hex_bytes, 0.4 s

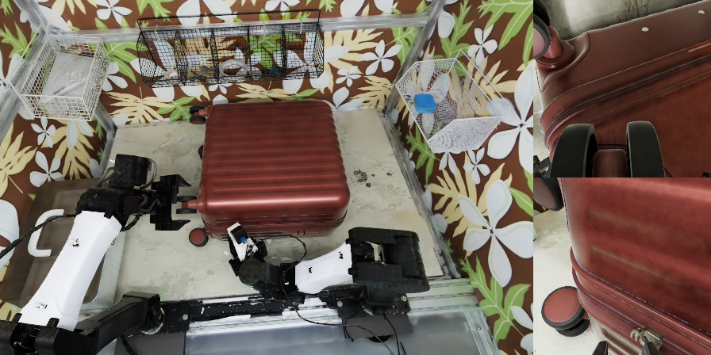R -105 760 281, -58 27 77, 81 3 59, 18. L -225 679 348, 46 80 38, -1 -42 91, 87. Camera 888, -1 85 53, 100 2 0

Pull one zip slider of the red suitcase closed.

78A8307367E474975ECF77EE78A6FE8727ED83B000
